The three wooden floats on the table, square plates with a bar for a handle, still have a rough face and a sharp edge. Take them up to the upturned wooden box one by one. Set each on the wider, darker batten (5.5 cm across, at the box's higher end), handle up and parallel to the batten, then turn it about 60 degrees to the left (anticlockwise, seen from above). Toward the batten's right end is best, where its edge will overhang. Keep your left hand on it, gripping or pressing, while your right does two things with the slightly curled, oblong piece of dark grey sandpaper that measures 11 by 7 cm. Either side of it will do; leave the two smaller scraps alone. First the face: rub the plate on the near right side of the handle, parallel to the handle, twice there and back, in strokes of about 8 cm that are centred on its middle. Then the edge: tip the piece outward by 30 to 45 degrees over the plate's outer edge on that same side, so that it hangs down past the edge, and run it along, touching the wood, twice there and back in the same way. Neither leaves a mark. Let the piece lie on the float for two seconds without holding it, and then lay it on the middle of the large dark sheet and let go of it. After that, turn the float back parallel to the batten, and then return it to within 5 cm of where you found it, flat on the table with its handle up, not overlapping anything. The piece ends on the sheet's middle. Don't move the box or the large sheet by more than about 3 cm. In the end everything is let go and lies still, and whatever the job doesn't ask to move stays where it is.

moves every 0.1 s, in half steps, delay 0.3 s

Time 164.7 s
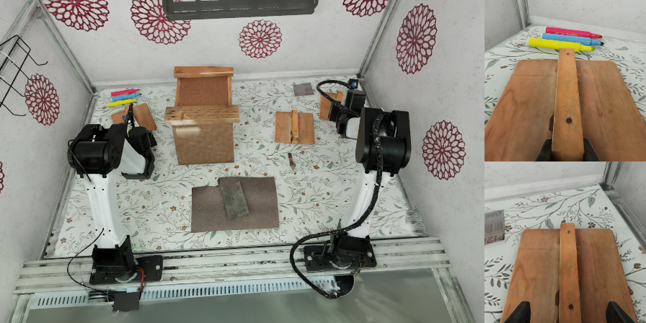C558 R590700434516551585598501480056 L394711419456530584589501546019

hold
hold
L503500501499502503537
L503500501499502503537
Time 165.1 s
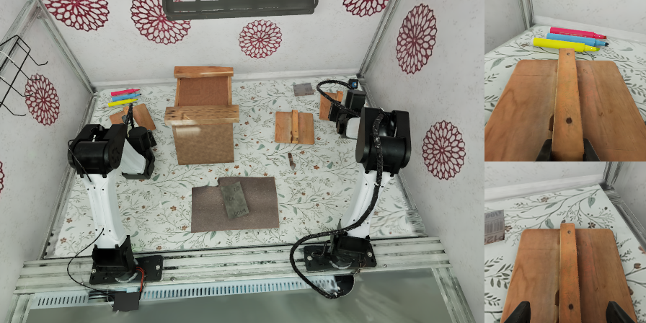C558 R590700434516551585598501480056 L394711419455530584588501547019

L503500501498504501528
L505498502
L505500502
L505500502
L503498503
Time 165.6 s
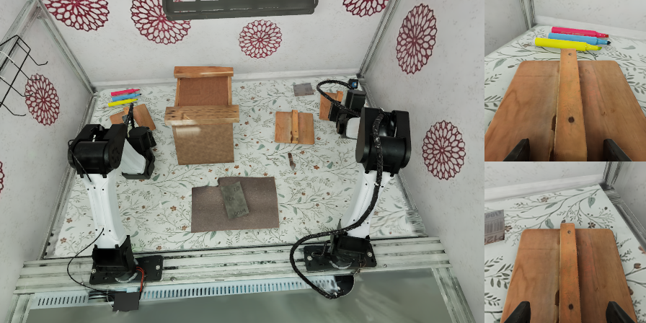C558 R590700434516551585598501480056 L393711419454531583588503547055

R503522514 L510472503504504499500
R507538525 L514448503508506497500
R507538525 L513446501508506497500
R505536519 L513436495508502499500
R504522518506500500500 L513442489508500499500
R505516519510500498500 L513450484
